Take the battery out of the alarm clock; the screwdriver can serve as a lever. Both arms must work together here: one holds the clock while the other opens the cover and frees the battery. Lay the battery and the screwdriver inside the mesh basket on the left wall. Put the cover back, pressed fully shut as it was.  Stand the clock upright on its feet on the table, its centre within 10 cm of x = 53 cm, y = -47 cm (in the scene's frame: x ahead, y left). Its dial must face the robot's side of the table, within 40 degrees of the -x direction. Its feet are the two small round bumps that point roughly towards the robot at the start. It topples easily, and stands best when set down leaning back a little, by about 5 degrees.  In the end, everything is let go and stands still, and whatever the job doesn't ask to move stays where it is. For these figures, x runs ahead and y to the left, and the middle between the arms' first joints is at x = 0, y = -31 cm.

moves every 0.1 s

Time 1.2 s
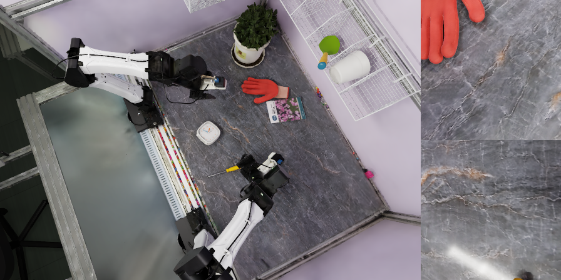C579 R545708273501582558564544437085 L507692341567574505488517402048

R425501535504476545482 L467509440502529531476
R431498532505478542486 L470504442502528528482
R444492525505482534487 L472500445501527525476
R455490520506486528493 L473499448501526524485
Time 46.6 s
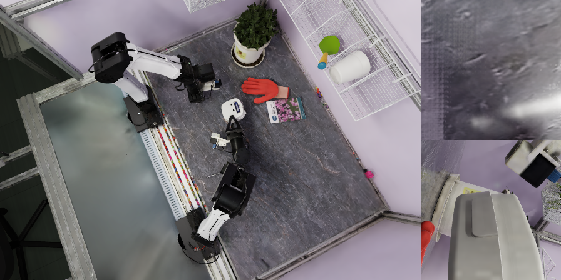C579 R528712321483503599468405497040 L489731352515599505521502402056

L510517500498501497500
L508511500
L507507500
L507504499
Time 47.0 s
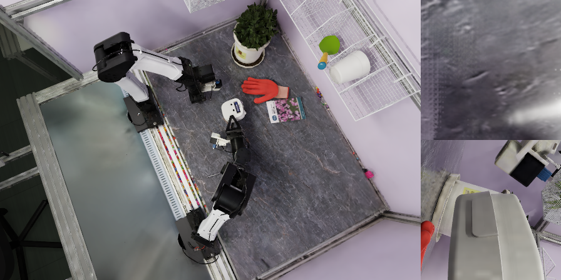C579 R528712321483503599468405497040 L490733353517598505521502402056

L505504498
L504505497
L503505497
L503504498
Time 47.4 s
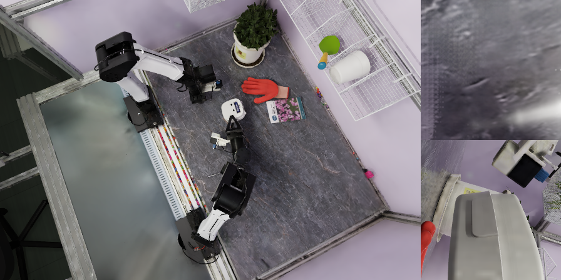C579 R528712321483503599468405497040 L490734353516599505521502402056

L503501498
L503500498
L503500498
L502500498
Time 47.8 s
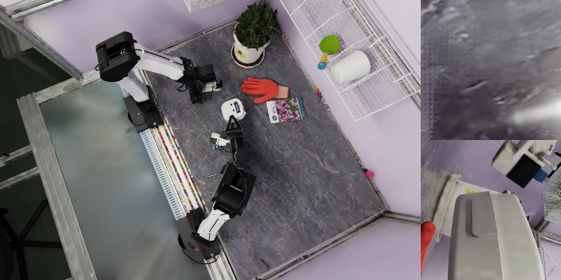C579 R528712321483503599468405497040 L490734353517599504520501402056

L502500498
L501500498
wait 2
L500500499500500500516
L500500499500500500516
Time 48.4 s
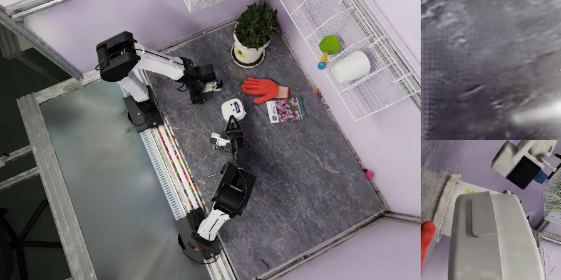C579 R528712321483503599468405497040 L491734353517598503520500402065

L500500500500500500510
hold
L498500501
hold
L498486501
L498471501
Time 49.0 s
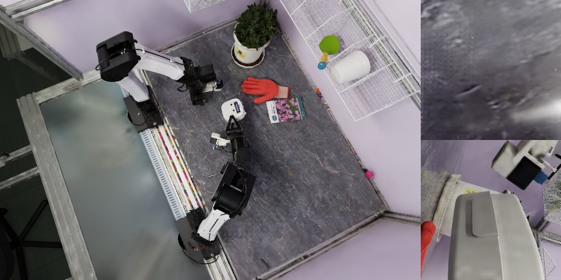C579 R528712321483503599468405497040 L491734352516599503520499402070

L505447496499499498506
L515427492499499494506
L520419485497498493509
L518422478494496494506
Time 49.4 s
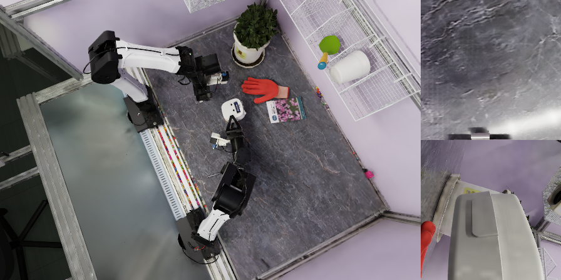C579 R528712321483503599468405497040 L498716351524597503520499402078

L524440468492495495500
L533455461491494495500
L538475459491494495500
L541490463492493495500
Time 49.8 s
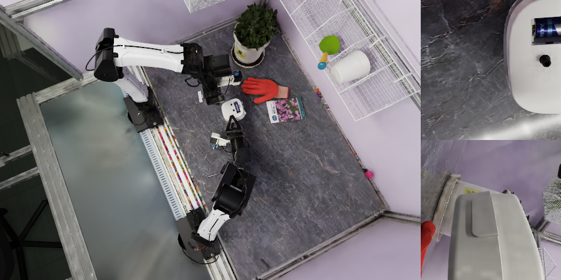C579 R528712321483503599468405497040 L511700339531595496520490403081

L534495472494493495500
L533492479495494493500
L524488489497495493500
L517488496498496493500
